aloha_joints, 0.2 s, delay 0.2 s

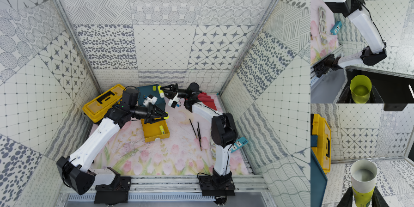R joints 19 118 90 47 -66 -73, 446 16 347, 6 99 14, -1 -14 99, 24. L joints -30 76 80 -34 58 -62, 231 16 384, -3 -97 -24, -1 -24 97, 24. Camera -110 63 901, 63 -1 -77, -1 -100 0
[-0.531, 1.324, 1.395, -0.591, 1.009, -1.084, 0.27, 0.337, 2.054, 1.571, 0.828, -1.151, -1.274, 0.27]

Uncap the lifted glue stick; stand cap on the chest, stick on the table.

[-0.525, 1.312, 1.395, -0.615, 1.009, -1.089, 0.00, 0.337, 2.059, 1.592, 0.827, -1.142, -1.264, 0.00]
